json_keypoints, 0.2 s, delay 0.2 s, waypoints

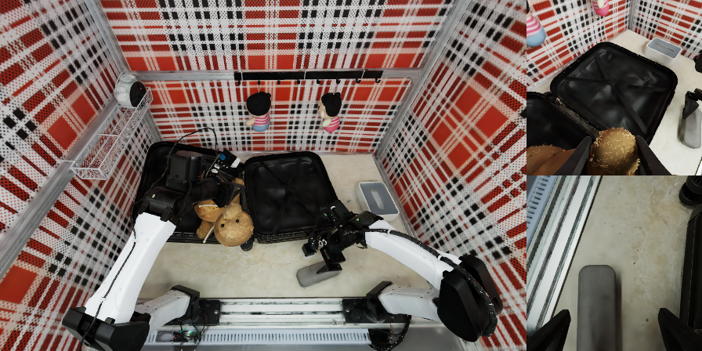R 144 -116 107, -15 53 -84, 96 29 1, 85. L 288 137 342, 56 -63 -54, -74 -67 2, 39. Camera -121 55 878, 64 0 -77, -1 -100 -1
{"right": {"points": [162.0, -179.4, 207.2, 93.3, -131.4, 106.6, 194.0, -100.7, 107.4]}, "left": {"points": [221.7, 213.4, 406.3, 266.6, 117.9, 342.0, 310.3, 157.1, 341.1]}}

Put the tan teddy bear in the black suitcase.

{"right": {"points": [148.4, -202.9, 200.3, 77.8, -158.9, 99.0, 178.4, -126.6, 98.0]}, "left": {"points": [287.1, 164.4, 394.2, 315.1, 61.2, 338.9, 333.9, 68.1, 339.0]}}
